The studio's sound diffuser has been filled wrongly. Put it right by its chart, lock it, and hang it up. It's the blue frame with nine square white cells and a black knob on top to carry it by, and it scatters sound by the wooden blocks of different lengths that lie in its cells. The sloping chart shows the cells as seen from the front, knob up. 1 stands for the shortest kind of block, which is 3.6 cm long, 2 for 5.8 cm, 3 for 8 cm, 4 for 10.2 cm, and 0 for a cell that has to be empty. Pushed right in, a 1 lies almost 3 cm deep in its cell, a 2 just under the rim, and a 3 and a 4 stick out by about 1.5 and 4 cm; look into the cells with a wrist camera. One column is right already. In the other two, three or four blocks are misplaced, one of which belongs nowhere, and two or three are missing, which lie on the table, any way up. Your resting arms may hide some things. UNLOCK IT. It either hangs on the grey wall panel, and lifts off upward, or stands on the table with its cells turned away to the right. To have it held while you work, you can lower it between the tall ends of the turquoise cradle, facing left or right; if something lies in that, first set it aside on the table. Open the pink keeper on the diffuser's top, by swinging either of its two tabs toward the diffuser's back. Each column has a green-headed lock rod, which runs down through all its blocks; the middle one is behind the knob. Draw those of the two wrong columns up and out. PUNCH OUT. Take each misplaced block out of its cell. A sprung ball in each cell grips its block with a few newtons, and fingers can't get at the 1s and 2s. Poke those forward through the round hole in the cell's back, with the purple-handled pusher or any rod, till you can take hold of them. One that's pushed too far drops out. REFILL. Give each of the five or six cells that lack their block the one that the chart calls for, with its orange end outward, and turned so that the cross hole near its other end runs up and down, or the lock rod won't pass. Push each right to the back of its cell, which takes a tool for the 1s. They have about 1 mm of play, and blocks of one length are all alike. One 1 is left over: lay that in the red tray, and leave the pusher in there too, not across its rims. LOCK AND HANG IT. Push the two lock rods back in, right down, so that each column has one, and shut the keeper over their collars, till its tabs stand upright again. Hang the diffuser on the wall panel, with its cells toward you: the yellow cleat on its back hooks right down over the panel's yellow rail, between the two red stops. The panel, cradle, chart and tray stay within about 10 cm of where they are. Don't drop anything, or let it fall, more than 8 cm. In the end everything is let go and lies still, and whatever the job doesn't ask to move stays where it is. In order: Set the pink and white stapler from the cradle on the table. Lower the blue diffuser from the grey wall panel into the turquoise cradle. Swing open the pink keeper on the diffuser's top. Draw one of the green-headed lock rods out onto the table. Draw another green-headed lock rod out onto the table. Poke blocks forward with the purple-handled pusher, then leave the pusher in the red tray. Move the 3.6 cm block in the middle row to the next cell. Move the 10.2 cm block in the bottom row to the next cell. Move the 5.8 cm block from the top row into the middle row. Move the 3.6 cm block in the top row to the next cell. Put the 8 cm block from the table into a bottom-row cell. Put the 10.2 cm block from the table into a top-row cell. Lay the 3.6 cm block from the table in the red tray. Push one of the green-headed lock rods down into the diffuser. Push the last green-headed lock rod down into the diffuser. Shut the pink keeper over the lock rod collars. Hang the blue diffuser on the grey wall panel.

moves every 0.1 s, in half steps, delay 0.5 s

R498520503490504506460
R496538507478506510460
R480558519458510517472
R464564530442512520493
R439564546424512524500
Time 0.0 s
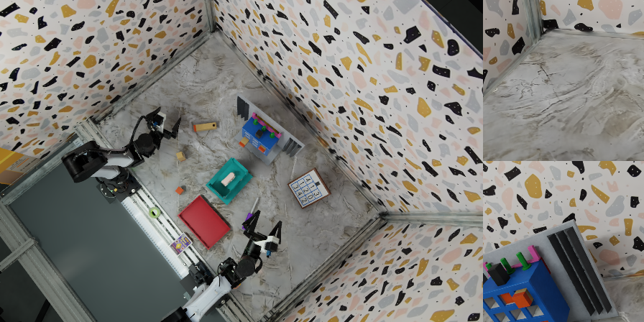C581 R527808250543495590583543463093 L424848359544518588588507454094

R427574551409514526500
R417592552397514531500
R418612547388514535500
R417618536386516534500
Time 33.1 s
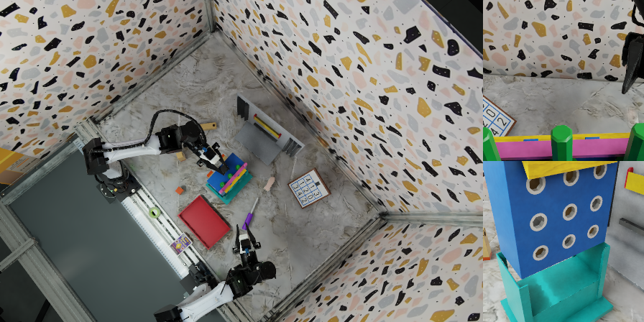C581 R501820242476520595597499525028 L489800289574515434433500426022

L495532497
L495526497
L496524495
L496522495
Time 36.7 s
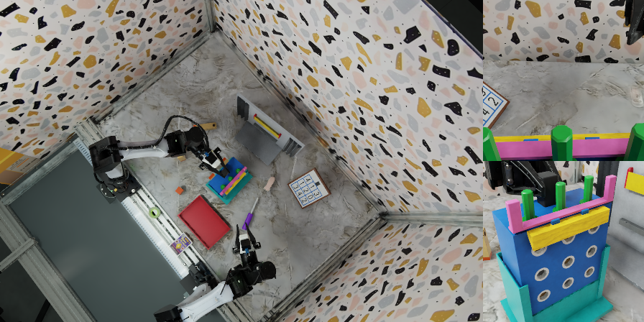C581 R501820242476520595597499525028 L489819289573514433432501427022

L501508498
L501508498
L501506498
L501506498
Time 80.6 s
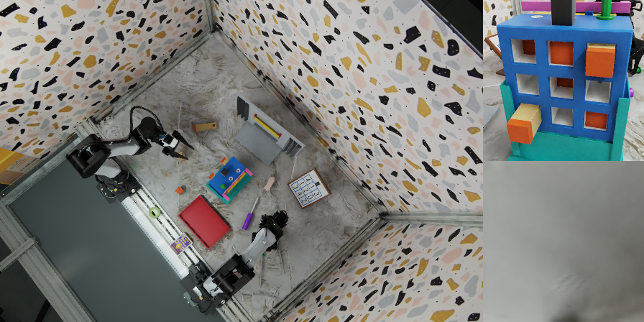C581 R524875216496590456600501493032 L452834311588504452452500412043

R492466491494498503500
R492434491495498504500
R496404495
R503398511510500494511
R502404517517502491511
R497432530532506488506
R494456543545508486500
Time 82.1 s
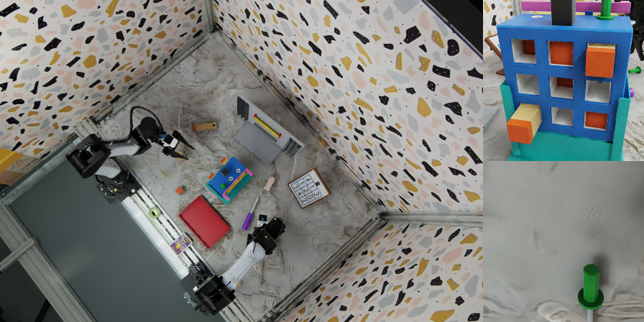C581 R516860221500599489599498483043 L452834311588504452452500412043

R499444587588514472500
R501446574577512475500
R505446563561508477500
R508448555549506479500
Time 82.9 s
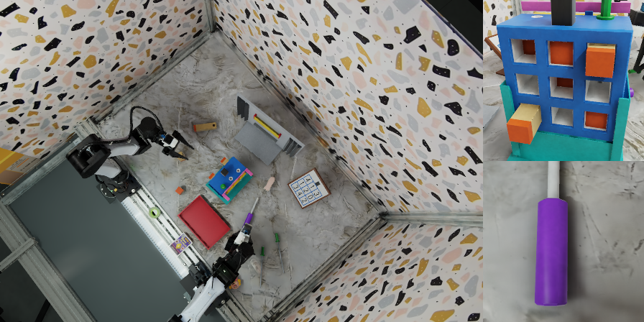C581 R503864233524578557592501461043 L452834311588504452452500412043

R516456525521500484500
R516458525520500486500
R514458524518500485500
R516458525518500485500
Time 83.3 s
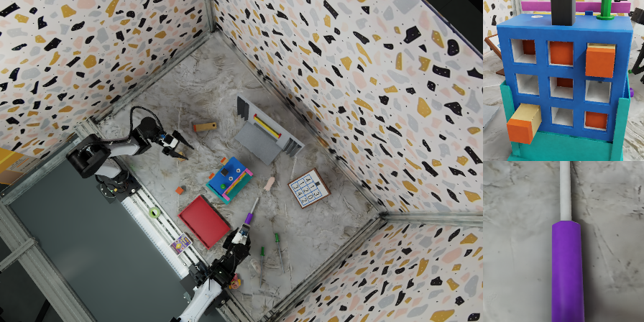C581 R502863235525573563592503460043 L452834311588504452452500412043

R513462521517500487500
R512472516512500491500
R508482509508500493500
R506492506
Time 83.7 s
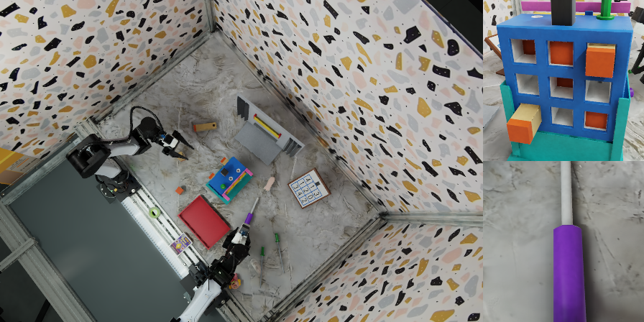C581 R503863236526572564591503459043 L452834311588504452452500412043

R503496502
hold
R499504497
R499504497
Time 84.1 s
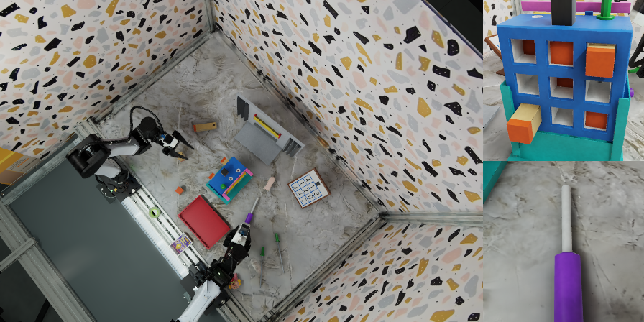C581 R504858238529566569592501460043 L452834311588504452452500412043

R499504497
R499504497
R499504497
hold
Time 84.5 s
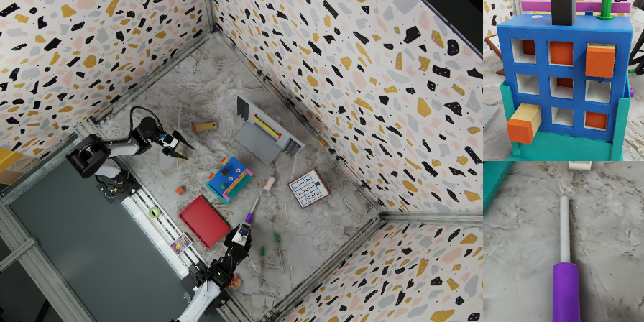C581 R504858239530565570592501460043 L452834311588504452452500412043

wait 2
R506496510505500496500
R513492521511500493500
R521500535519498488500
R529504546524498486500
R529514549526498487500
R528510551529498486500
R526502547527498485500
R524494546527498485500
R520494541522498490500
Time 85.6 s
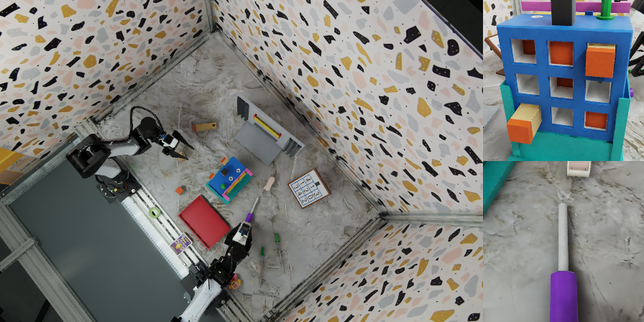C581 R506861241531562572592500460043 L452834311588504452452500412043

R514502536518498492500
R509504528514498496500
R504506521511498497500
R502500517508498498500
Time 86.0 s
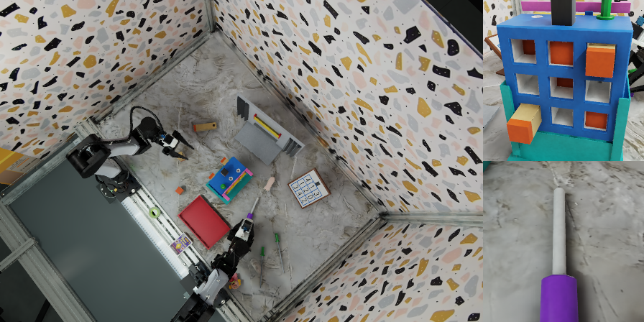C581 R509870245532559574592500460043 L452834311588504452452500412043

R499500513505498499500
R499498511
R499498509
R499498506
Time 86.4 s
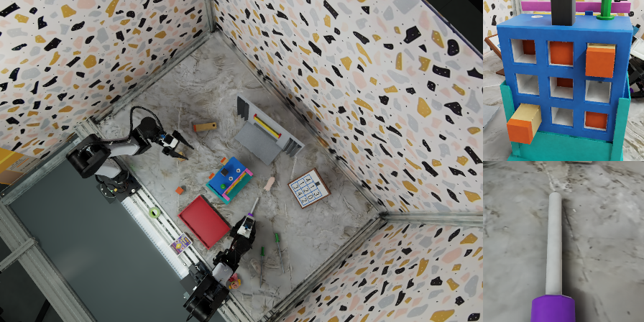C581 R510874247533557575592499460043 L452834311588504452452500412043

R499500506
R499500506
R499500506
R497500505
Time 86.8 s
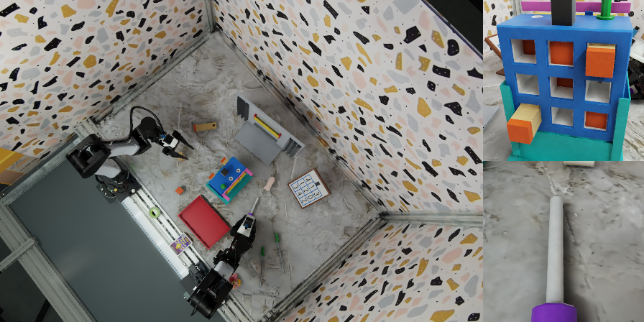C581 R510874248533556576592499461043 L452834311588504452452500412043

R499498506
R500498504
hold
hold
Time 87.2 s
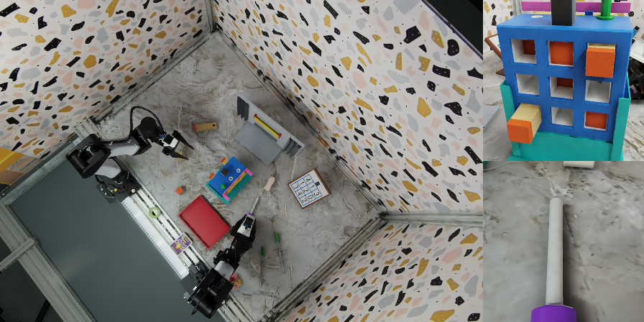C581 R510874248533555576592499461043 L452834311588504452452500412043

hold
hold
R501498503502500501460
R501498503502500501460
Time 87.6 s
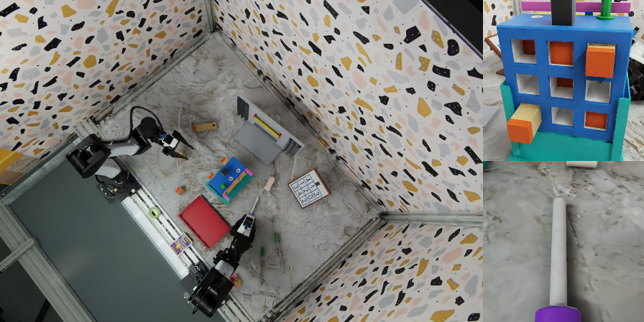C581 R510874249533555577592500461043 L452834311588504452452500412043

R501498503500500500477
R501498503500500500479
R500498500500500500479
R500500500500500500479
hold
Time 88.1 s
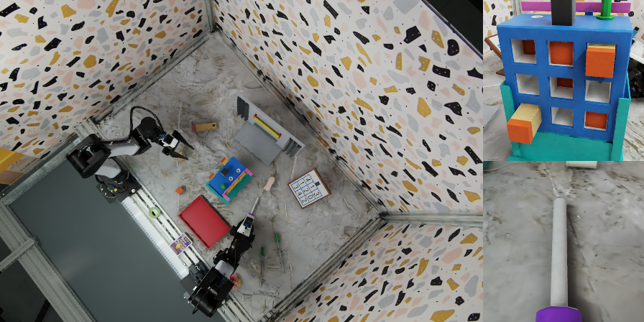C581 R510874249533555577592500461021 L452834311588504452452500412043

hold
hold
hold
R495502493495500504490
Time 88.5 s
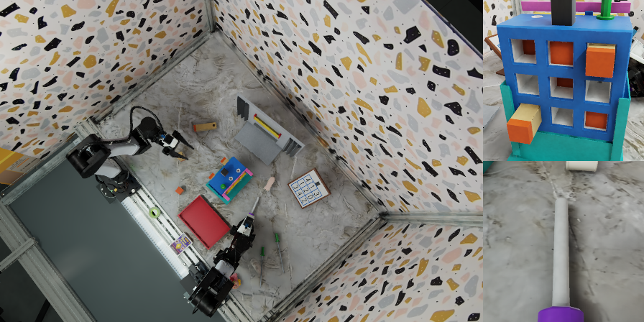C581 R510874249533555577592500461021 L452834311588504452452500412043

R489502487489500507490
R488472489489494507490
R488448493493490505490
R487434502496474502490
R482442503496460500490
R479464500490438501490
R470474499491418499490
R479464504497402498490
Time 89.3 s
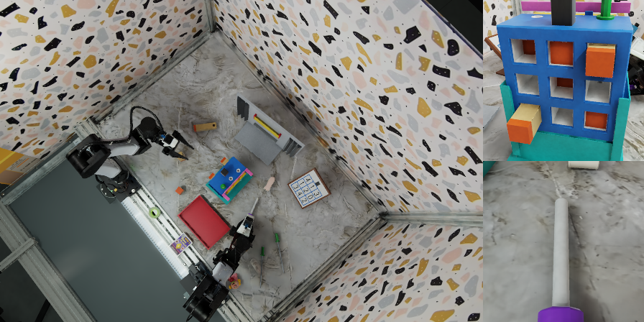C581 R509868249531555577593501462021 L452834311588504452452500412043

R480456507502390497490
R481456505504390498490
R473458498504396498490
R460470489501408503490
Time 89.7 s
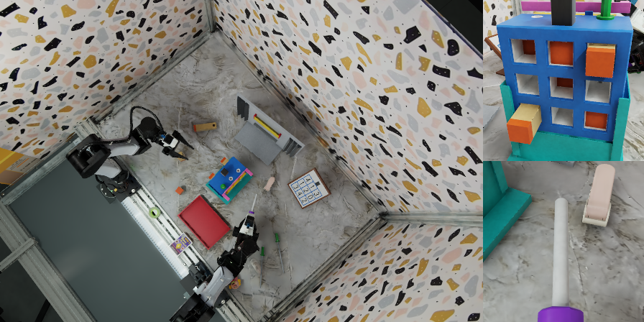C581 R512857251516554583598498482021 L452834311588504452452500412043

R454476480499422509490
R454480480498436512490
R459480483499448513490
R460482493498462515490
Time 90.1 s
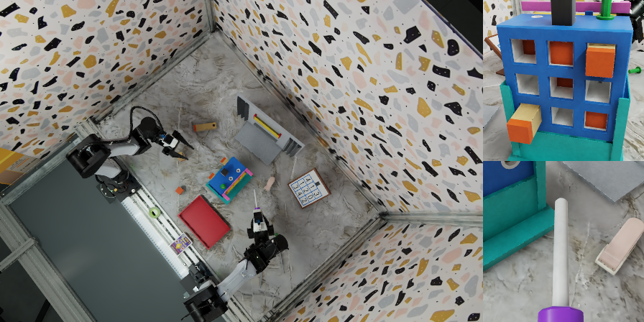C581 R519848256481555581595491529021 L452834311588504452452500412043

R461482503498472515490
R453486517498482515490
R446490529500490516490
R448494523499494518490
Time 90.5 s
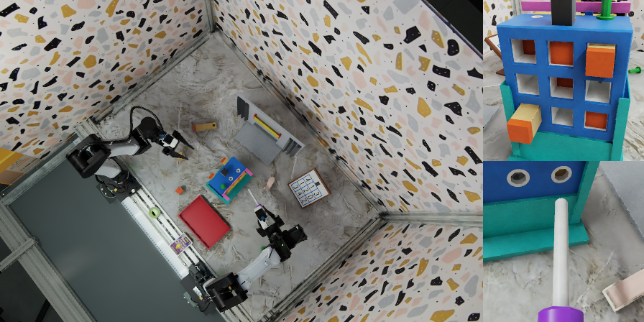C581 R520845258458557570580486559021 L452834311588504452452500412043

R458496517498498515490
R466494508498500515490
R467492504498502515490
R469490501499502513490
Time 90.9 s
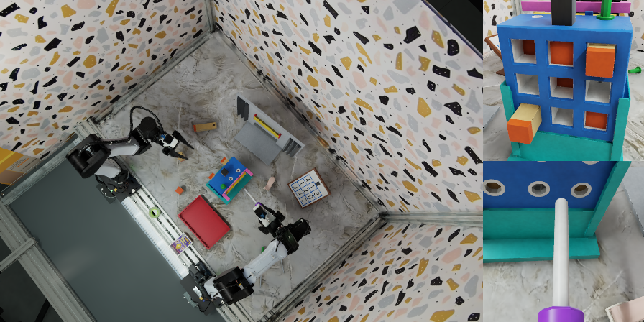C581 R517843261451557565572485568021 L452834311588504452452500412043

R469488498499500513490
R473482494500500512490
R477480492500500512490
R480480491500500512490
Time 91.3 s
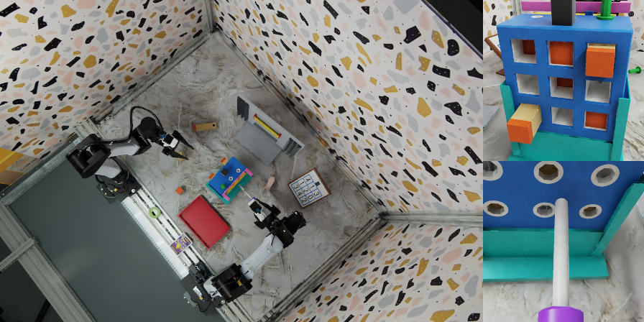C581 R514844265449557564571487569021 L452834311588504452452500412043

R478482490501500510490
R478482490501500510490
R478482490501500510490
R482484492501500510490
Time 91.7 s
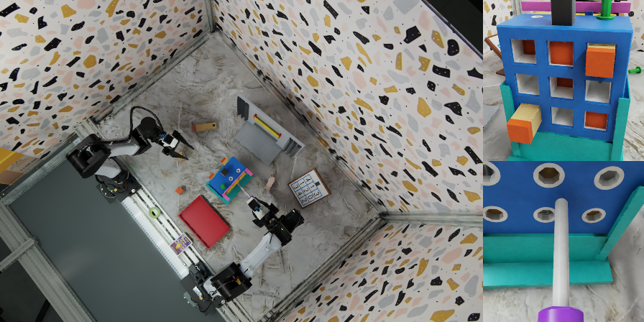C581 R513845266448557564572488569021 L452834311588504452452500412043

R485490494499500509490
R490498494498500508490
R493502496
hold
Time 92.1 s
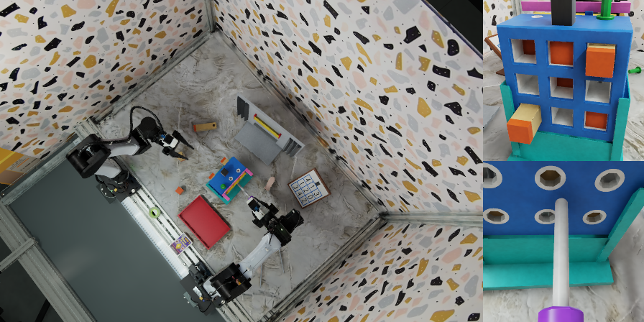C581 R512844265448556564572488568021 L452834311588504452452500412043

hold
hold
hold
R500500504
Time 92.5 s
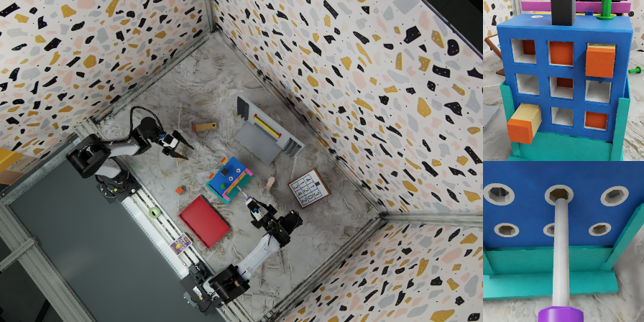C581 R510842265446554565572490568021 L452834311588504452452500412043

R498500508
R498500508
R498500508
R501500505
R504500505
R504498505
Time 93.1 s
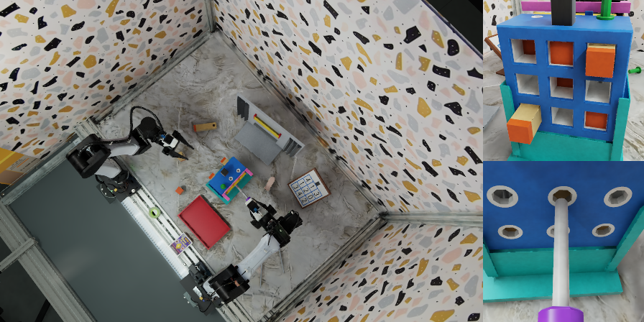C581 R509842265446554564572492569021 L452834311588504452452500412043

R504498505
R504498505
R503500502
hold
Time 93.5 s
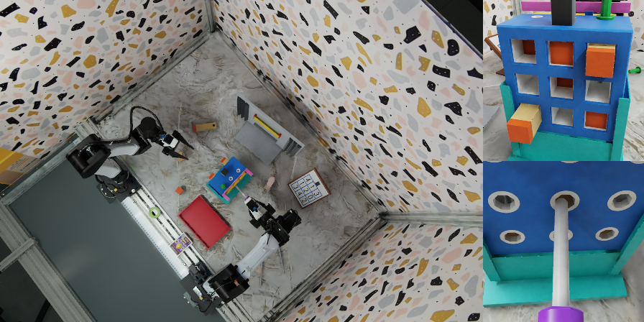C581 R509842265445554564573493569021 L452834311588504452452500412043

hold
hold
hold
R498502503
